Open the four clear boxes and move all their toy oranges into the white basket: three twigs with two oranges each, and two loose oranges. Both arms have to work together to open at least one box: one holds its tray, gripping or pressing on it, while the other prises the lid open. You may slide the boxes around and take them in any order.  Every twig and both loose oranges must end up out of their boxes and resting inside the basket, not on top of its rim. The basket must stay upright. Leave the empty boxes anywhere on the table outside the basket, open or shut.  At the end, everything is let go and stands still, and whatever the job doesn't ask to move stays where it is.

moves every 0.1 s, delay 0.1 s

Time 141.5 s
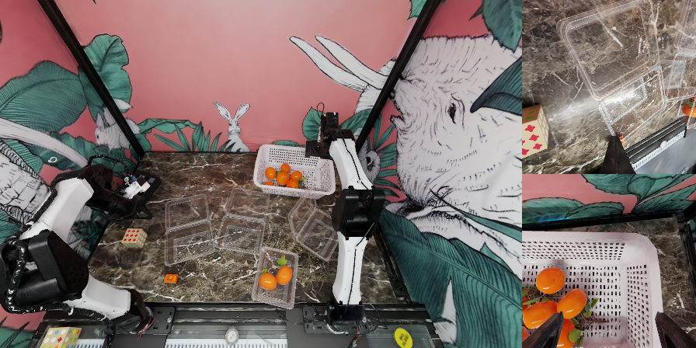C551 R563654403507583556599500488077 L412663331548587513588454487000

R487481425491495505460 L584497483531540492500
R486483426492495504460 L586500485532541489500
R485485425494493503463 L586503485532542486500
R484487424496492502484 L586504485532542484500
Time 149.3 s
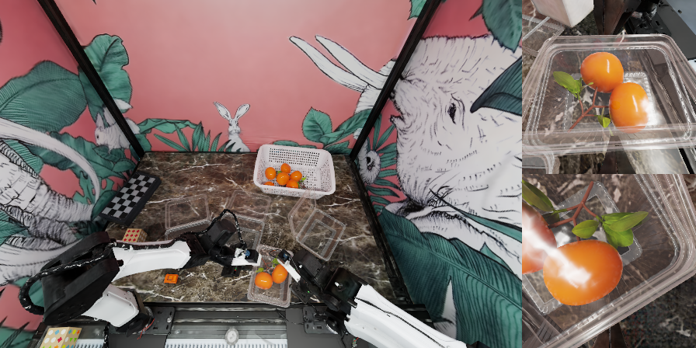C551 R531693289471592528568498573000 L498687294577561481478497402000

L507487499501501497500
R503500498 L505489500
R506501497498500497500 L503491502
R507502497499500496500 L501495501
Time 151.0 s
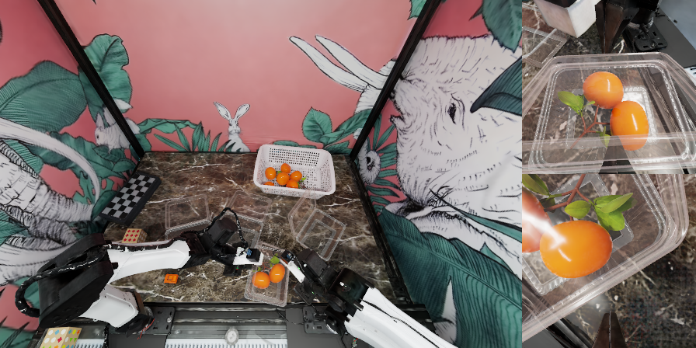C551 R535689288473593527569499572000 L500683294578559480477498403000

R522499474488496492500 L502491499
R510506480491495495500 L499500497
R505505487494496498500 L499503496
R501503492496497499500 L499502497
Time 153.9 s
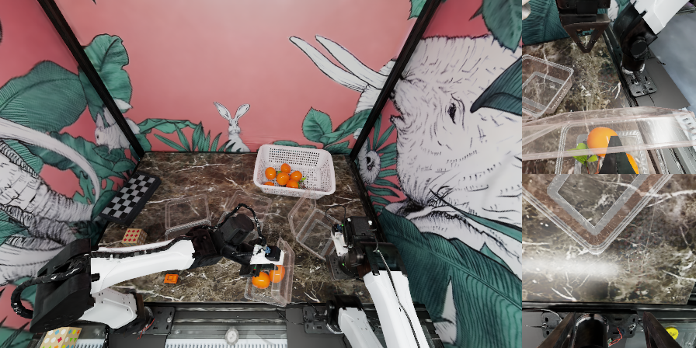C551 R565672293508598516599491508066 L517664289582553479475500403000

R506493500500504497500 L556504499499494498500
R505494501501503498500 L553505501500494496500
R504494501501502498500 L540503505501495495500
R503494502501502498500 L531500507502495495500
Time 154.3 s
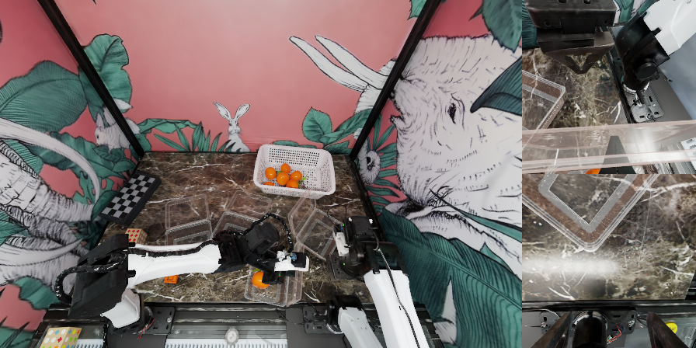C551 R566672292509598515599490506069 L532667285581554478476496403000

R503495501 L520496508502496496500
R502497501 L516493508502497496500
L514493507502498496500
L512495506502498497500
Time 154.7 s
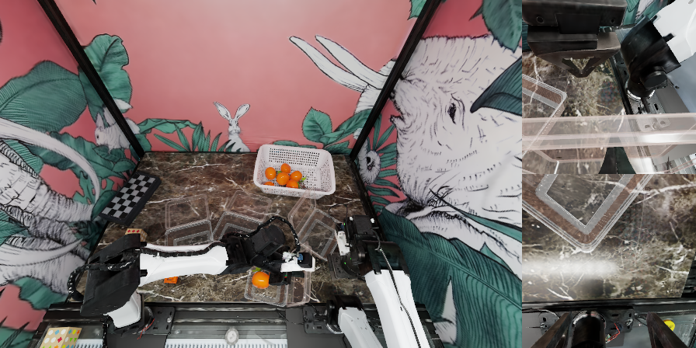C551 R567670292511598516599488504069 L536668286582553480478497402000

L511497506502498497500
L511497506502498497500
L509497505502498498500
L506497503
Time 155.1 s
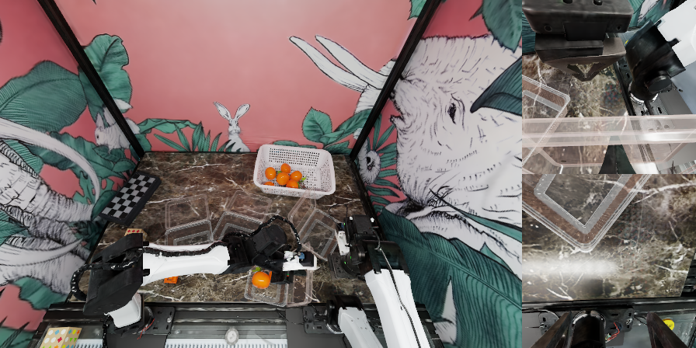C551 R567670292511598515599488504069 L537668287583552481479498402000

L503498501
hold
hold
hold
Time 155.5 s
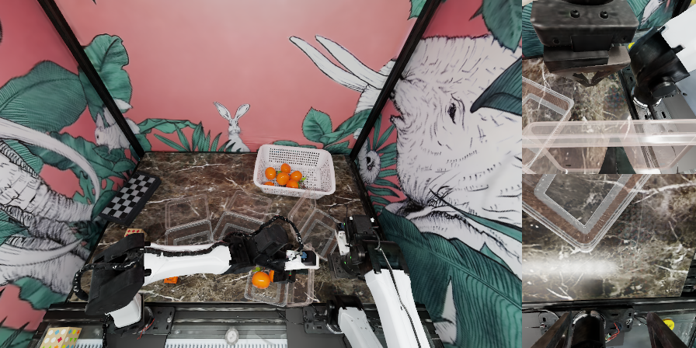C551 R567670292511598515599488504069 L539666287584551483480499402000

hold
R503496500501500498500 L496499500
R506493500502499497500 L493497501
R510476507509495494500 L482492501501501501500
R513461513515492491500 L471487501502501502500
R502443524522483492500 L455486489509501508500
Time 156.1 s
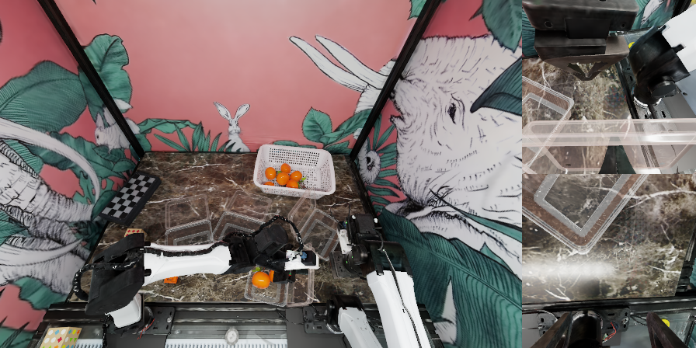C551 R569666294514597521599485504069 L538666287584552483481499402000

R490436531525475494500 L443485482515502513500
R471440534522465498500 L440487464524506515500
R456446536520459501500 L441492449529511516500
R442462536512455503500 L461503433532518513500
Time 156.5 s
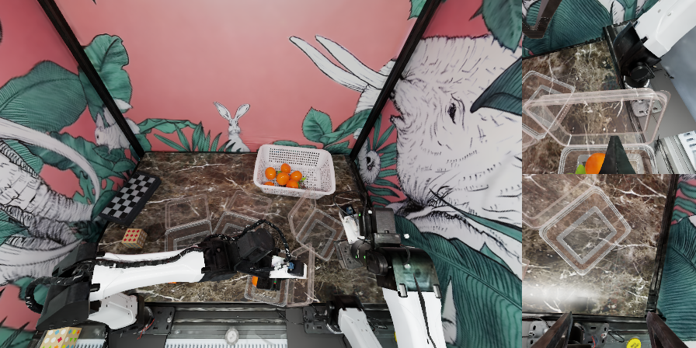C551 R566646303511587547595476521069 L525658280580559489478512403000

R435475536505454503500 L481509429532521510500
R433501531495459501500 L496517439525519508500
R435520526489465499500 L503518451517515506500
R440538512485473496500 L504511476511508504500
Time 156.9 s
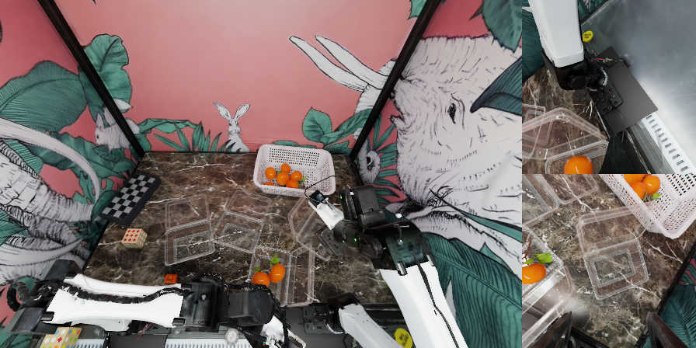C551 R547640312488588547576478561069 L520659252573567486453533418000

R445547502484478493500 L502505494507503502500
R452554488485482490500 L499499502504501500500
R459557478487486487500 L498498504
R466558468490487484500 L498498504
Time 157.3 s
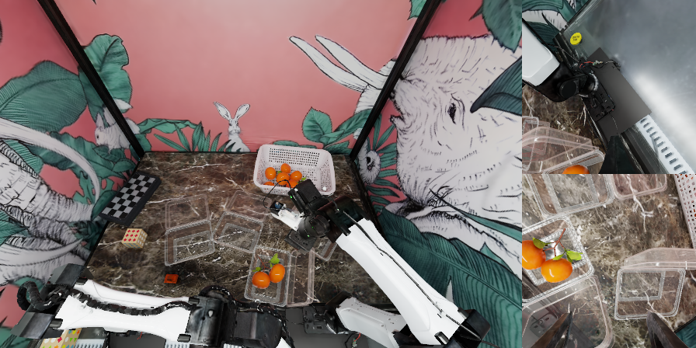C551 R529656311488597523554487583069 L522662248571569487449537422000

R470556462494487482500 L498498504
R480548460496487484500 L498498503
R487540462497487486500 L498498502
R496526475499492491500 L498499502
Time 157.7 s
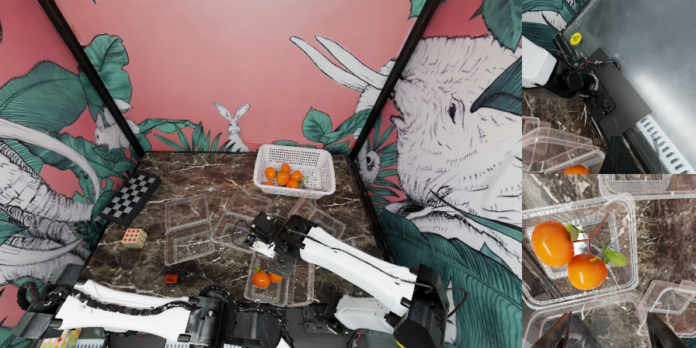C551 R519673297503599512533488594069 L522662248571570487449538423000

R500516486500495494500 L498498502
R503509495500499497500 L498498502
R504507497 L499498501
R504507497 L499497501
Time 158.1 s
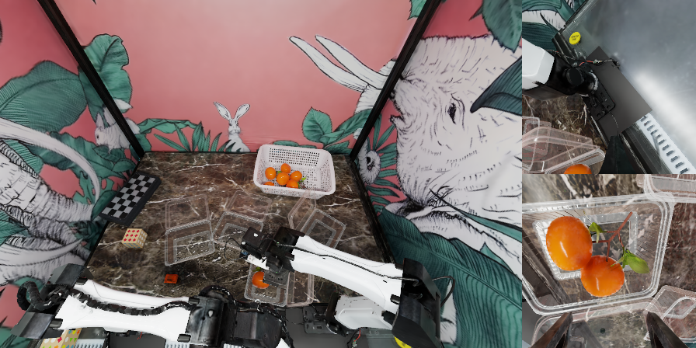C551 R517676293506599512527486595069 L521662248570570487448538424000

R504507496 L499497501
R504507496 L500497501
R505506496 L500497501
R504505497
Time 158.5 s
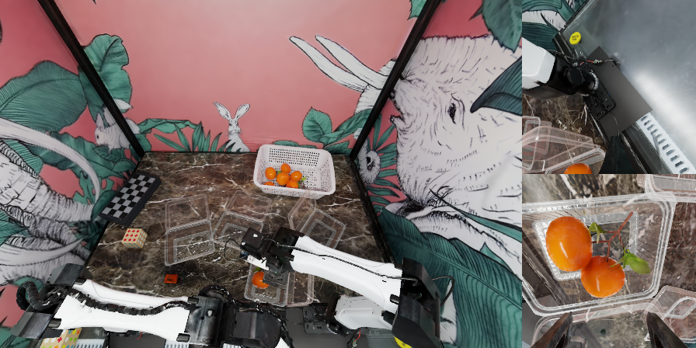C551 R518677293507599512527486595069 L521662249570570487448538423000

R502503499
hold
hold
hold
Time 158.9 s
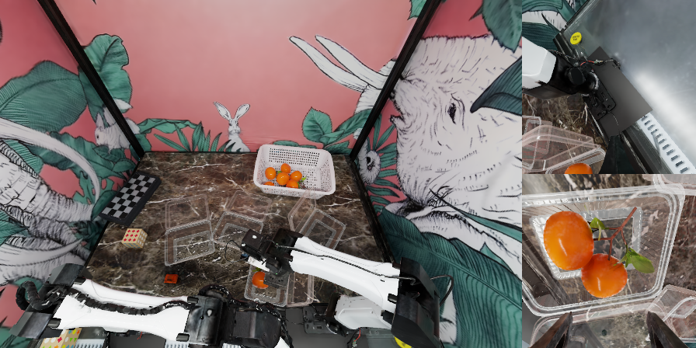C551 R518678292508599512527486595069 L521661249571570487448538423000

hold
R500503499500498500500
R499506499499497500500
R499520499498496500500
R499532501497496500500
R500541503497496501500
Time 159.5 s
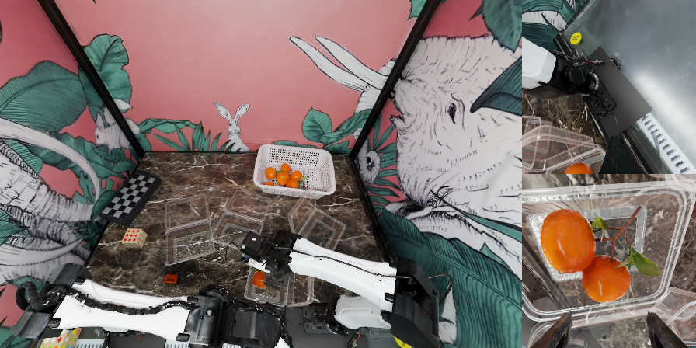C551 R519682292510599511525487596069 L521661249571570487448538423000

R497542505499497502500
R493529507500498504495
R490518507501498505495
R490506507501499506494
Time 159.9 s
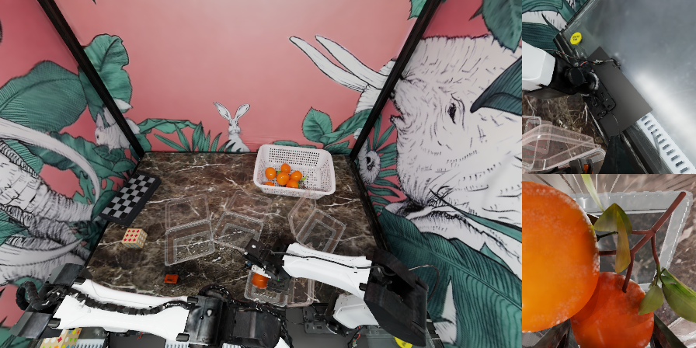C551 R521694292513599509523488597067 L521661249571570488448538423000

R493502505500499504494
R496501503500499503494
R497500501499499502494
R498500501499499502494
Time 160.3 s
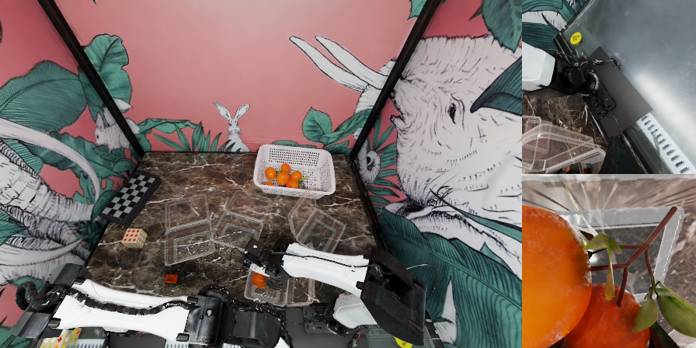C551 R520695293510599511523487596058 L521661249571570488448538423000

R498500500499499501494
R499500500499499501494
R499500500499499501494
R499495500499499501494
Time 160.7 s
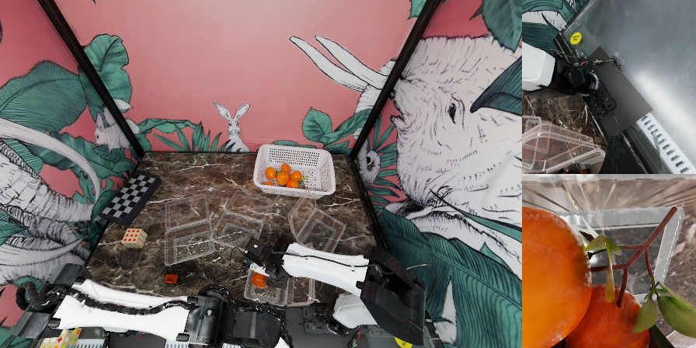C551 R519695293509599511522488597053 L521661249571570488448538423000

R499490499500500501495
R499471499500500500507
R499452499
R499443501
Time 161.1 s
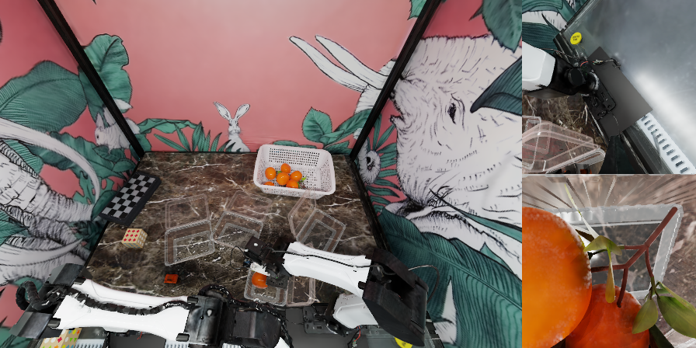C551 R519692293509599510522488597053 L521661249571570488448538423000

R503447498
R509467494498500497500
R511482493498500496500
R509491494498501497500
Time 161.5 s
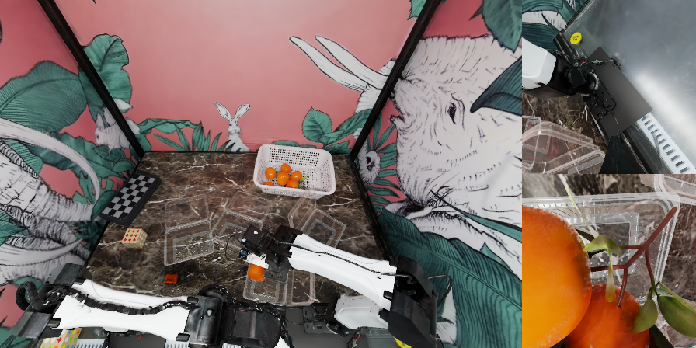C551 R517679295506599511522487597053 L521661249571570488448538423000

R506493496
R502493498
R501492499
R501493499
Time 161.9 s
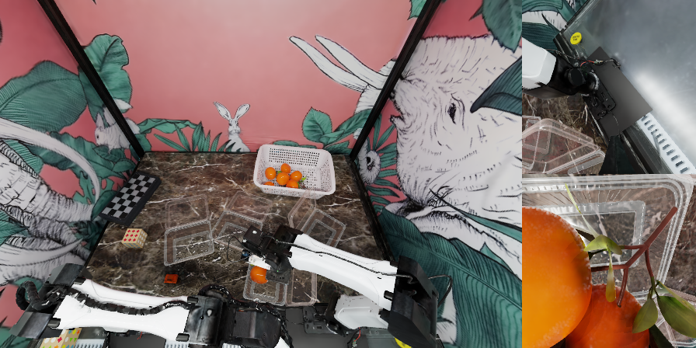C551 R519678293509599510522489597053 L521661249571570488448538423000

R500493500
R499495500
R499498501
hold
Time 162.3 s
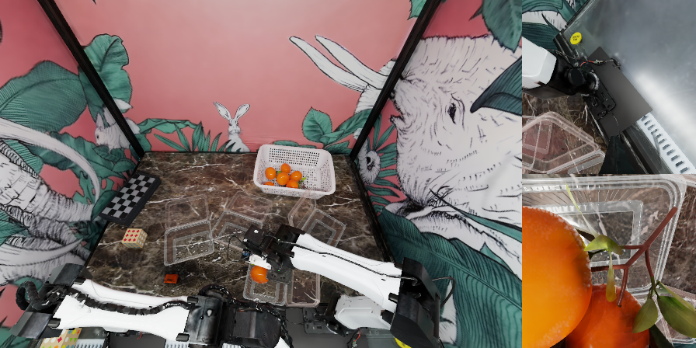C551 R519677293508599510522488597053 L521661249571570488448538423000

hold
hold
hold
hold
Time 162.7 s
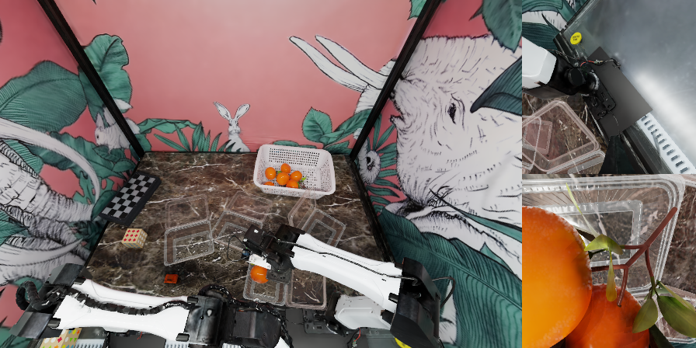C551 R519677293508599510523488597053 L521661249571570488448538423000

hold
hold
R499495502501498502500
R498490503501497504500
R494472514505494512500
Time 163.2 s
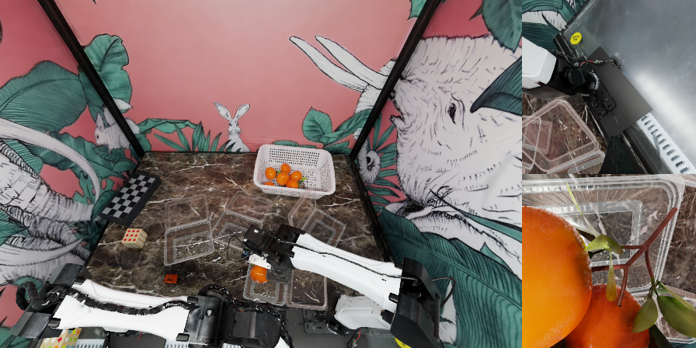C551 R519676294508599510523488597053 L521661249571570488448538423000

R491455523508492519500
R491440540513493524500
R492434550516494524500
R498436559518495519500
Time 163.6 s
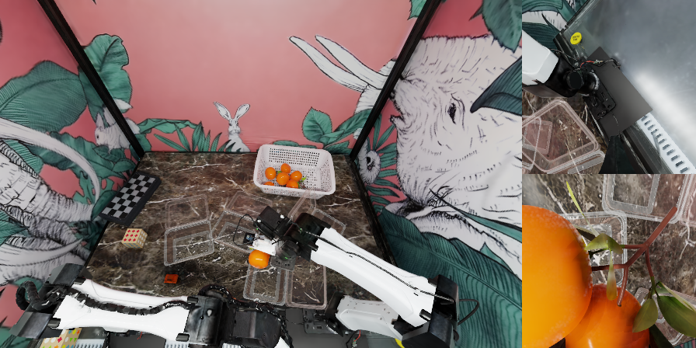C551 R518662303488597520525483595053 L521661249571570488448538423000

R501439565520496516500
R507447572521496511500
R511454578520497508500
R516467583517496502500
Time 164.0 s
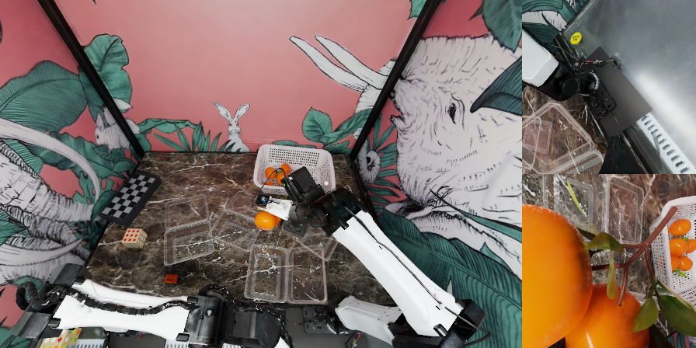C551 R522642324475588539534470589053 L521661249571570488448538423000

R520475586516496499500
R526488586513495496500
R530498586511495493500
R534511583508494491500
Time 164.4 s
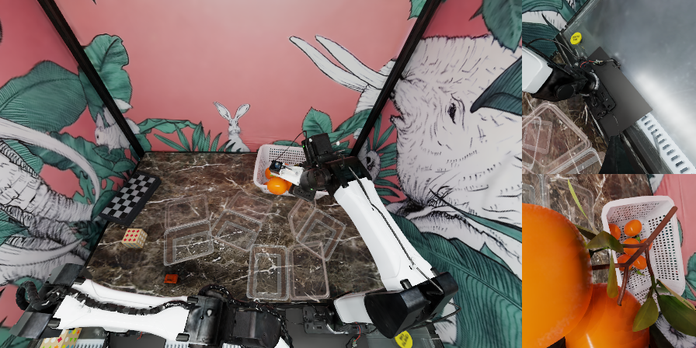C551 R532636351479584550537460584053 L521661249571570488448538423000

R536521581506493489500
R538533574503492488500
R539541571501491486500
R538550564498489485500
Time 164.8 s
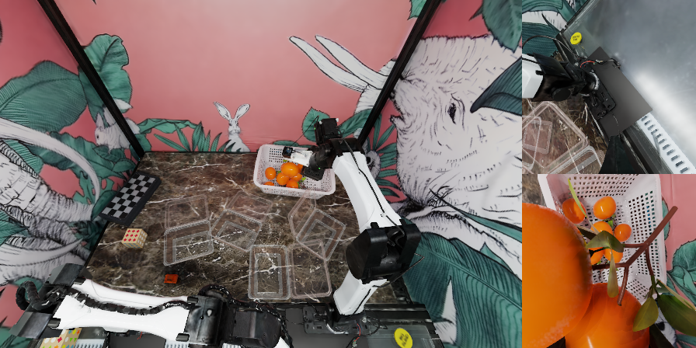C551 R546645374487586549531456584053 L521661249571570488448538423000

R539556560497488483500
R538563552495487482500
R537567547495487481500
R528563538496489485500
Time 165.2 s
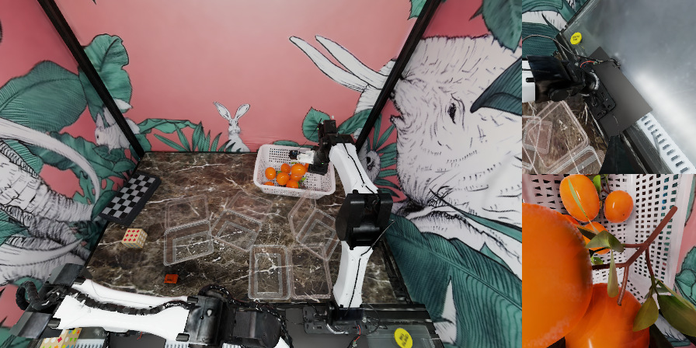C551 R558664392496591541518460590053 L521661249571570488448538423000

R521558531497492489500
R513543521498494494500
R508530515500496496500
R505517511502497497534
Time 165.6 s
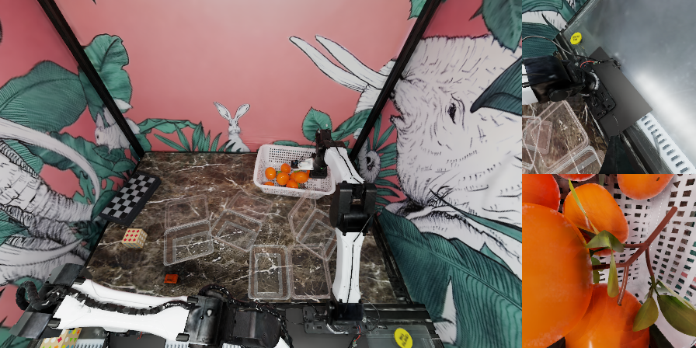C551 R564682399502594535508465593053 L521661249571570488448538423000

R503511509502498498534
R502511506501498499518
R502512504
R502513503
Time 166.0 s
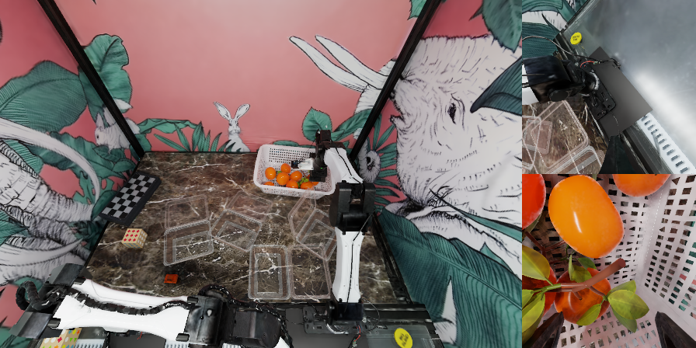C551 R565683400503593537507463593086 L521661249571570488448538423000

R502513503
R502513503
R502513502
R502512501
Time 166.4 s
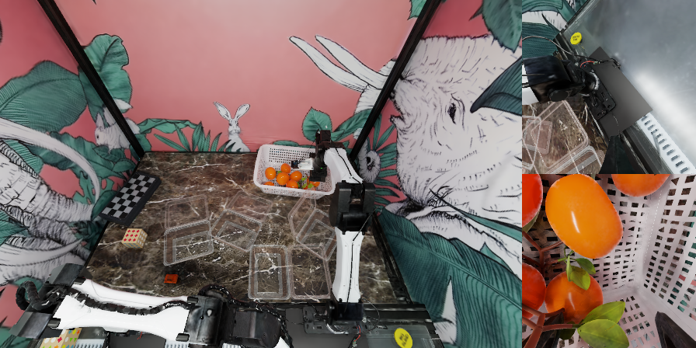C551 R565684401503593537506463593086 L521661249571570488448538423000

R501508500
R500506499
R499505499
R499504499
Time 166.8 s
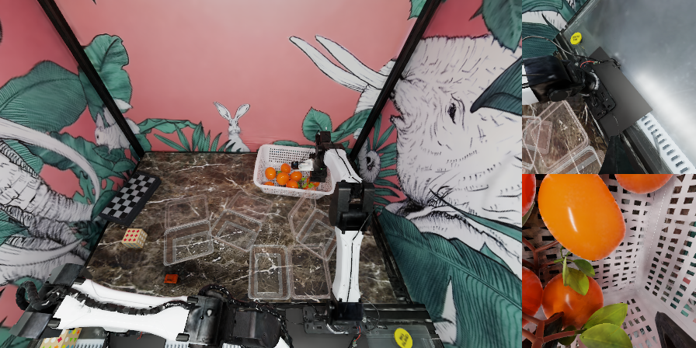C551 R565685402503593537505463593086 L521661249571570488448538423000

R499504498
R499503498
R499502498
R499502499
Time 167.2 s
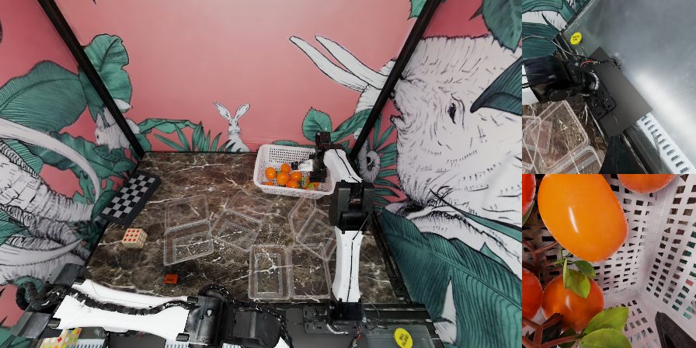C551 R565686402503593537505463593086 L521661249571570488448538423000

R499501499
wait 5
R500498498500500500509 L500500500500500500540
R500494497500500500509 L500500500500500500540
R500480493500500500505 L500500500500500500540
R499464490 L500500500500500500531
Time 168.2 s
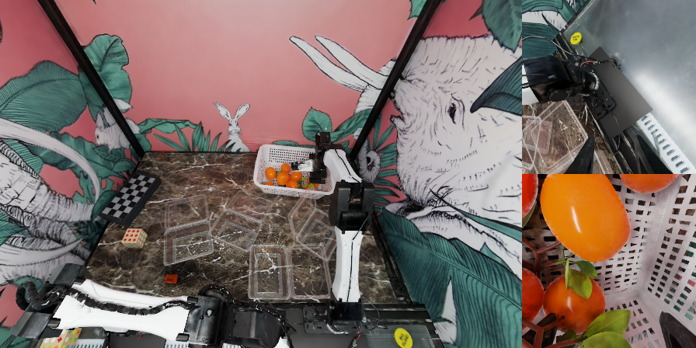C551 R565686401503593536505464593094 L521661249571570488448538423043

R498445488 L500500500500500500524
R498425488505500500500 L500500500500500500509
R497411486510501500500
R495404481513501500500
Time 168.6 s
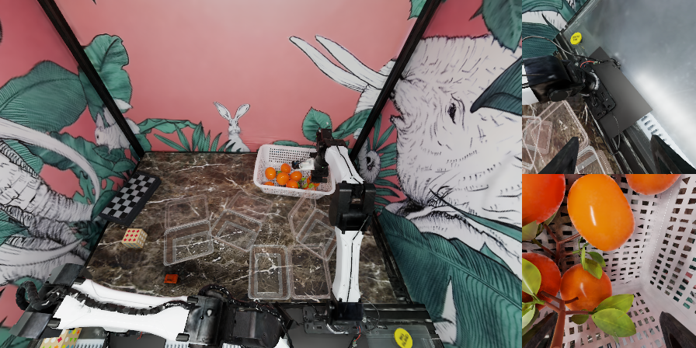C551 R565679398503595532505468594094 L521661249571570488448538423070

R494405479515501500500
R493410481516501500500
R493431486513501500500
R495451489510501499500
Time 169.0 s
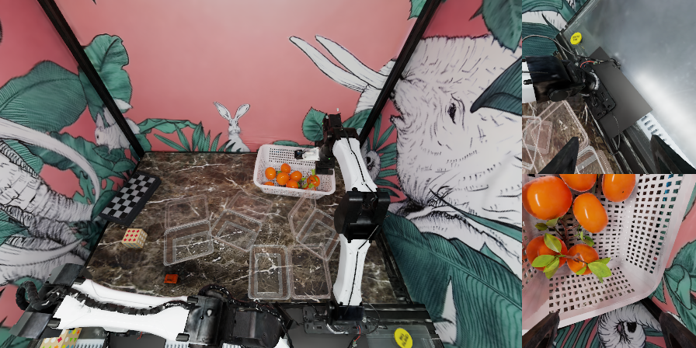C551 R564657393503591542505458591094 L521661249571570488448538423070

R498466494507501499500
R499472496507502500500
R500472497507502500500
R500472498507502500500
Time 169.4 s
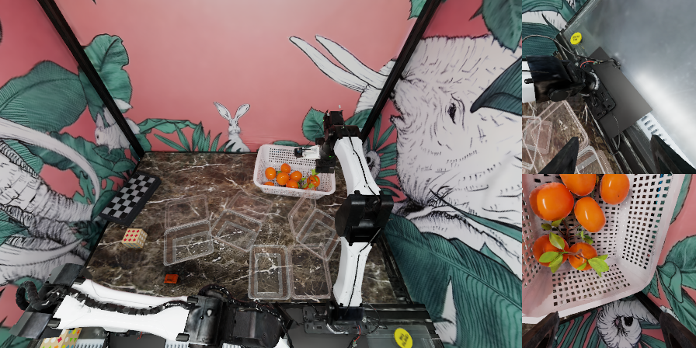C551 R563654391503590543505457590094 L521661249571570488448538423070

R499472498507501500500
R500472498507501500500
R499473498507501500500
R499478499506501500500
R499488501504501500500
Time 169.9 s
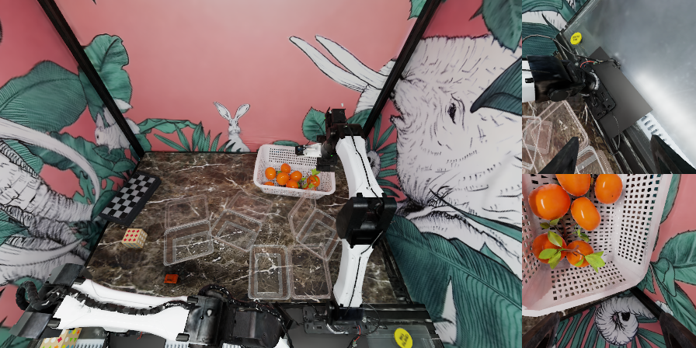C551 R563649391503588547506453588094 L521661249571570488448538423070

R499498502
R500503503
R500503503
R500503503
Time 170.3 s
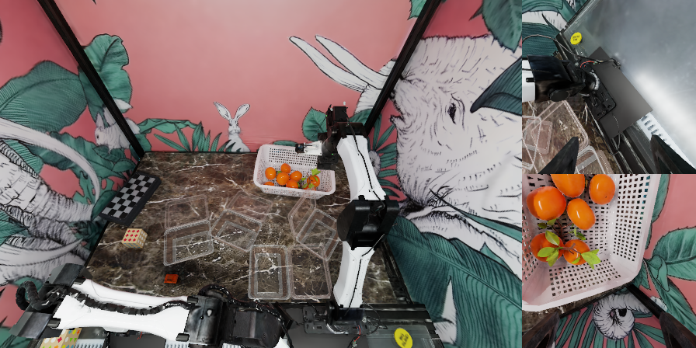C551 R563646390504587549506451587094 L521661249571570488448538423070

R500504502
R500504501
R500504501
R500504500
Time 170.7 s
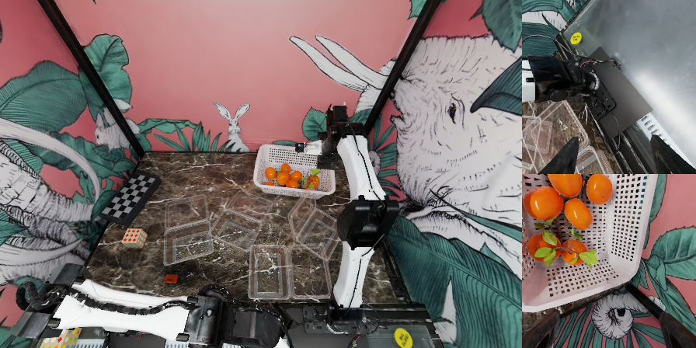C551 R563646391504586550506450586094 L521661249571570488448538423070

R500505500
R500505500
R495492483
R489480465
R484466450
R482449442
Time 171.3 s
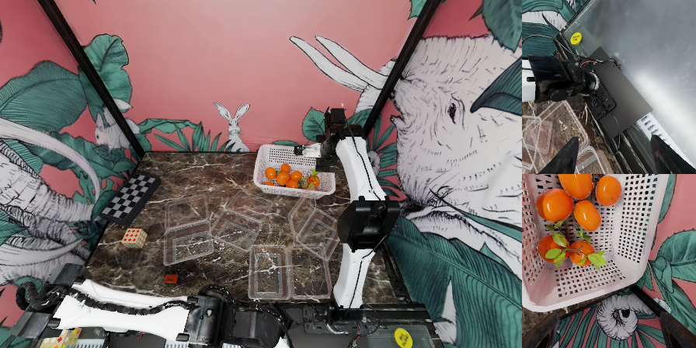C551 R561646386504588547506453588094 L521661249571570488448538423070

R484446440
R486454439
R492477456497501499500
R498493473495501499500
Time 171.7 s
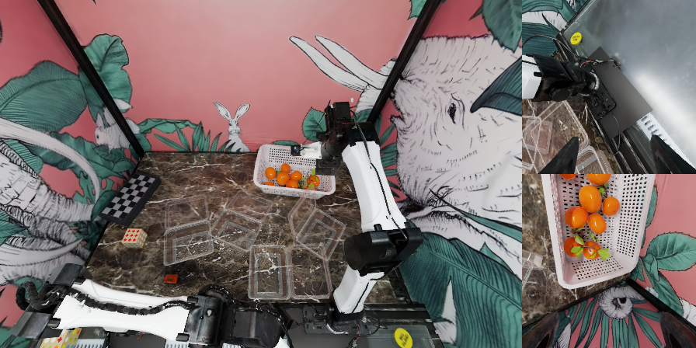C551 R554629370502585553505447585094 L521661249571570488448538423070

R503502487495502499500
R504503492496502500500
R503502495
R502500496
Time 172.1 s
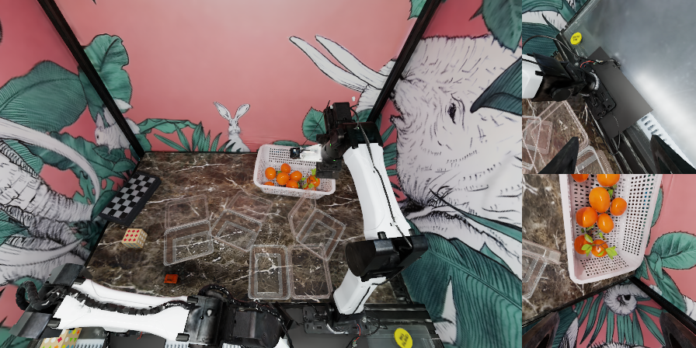C551 R554628366503586550505450586094 L521661249571570488448538423070

R502500497
R501499499
hold
hold
